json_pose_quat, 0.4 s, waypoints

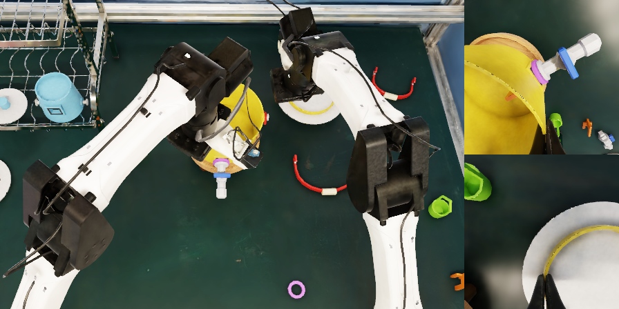R 532 -177 54, 30 4 -95, 16 -99 0, 4. L 363 14 143, 9 -2 -100, -83 55 -9, 3. Camera -4 4 866, 43 -6 -90, -3 -100 5
{"right": {"position": [0.532, -0.177, 0.054], "rotation": [0.011, -0.985, -0.078, -0.152], "gripper": 0.004}, "left": {"position": [0.363, 0.014, 0.143], "rotation": [0.036, -0.474, 0.879, -0.030], "gripper": 0.003}}

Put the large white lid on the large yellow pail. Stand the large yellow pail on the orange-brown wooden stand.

{"right": {"position": [0.532, -0.176, 0.054], "rotation": [0.011, -0.985, -0.078, -0.153], "gripper": 0.000}, "left": {"position": [0.363, 0.009, 0.144], "rotation": [0.030, -0.476, 0.878, -0.039], "gripper": 0.000}}
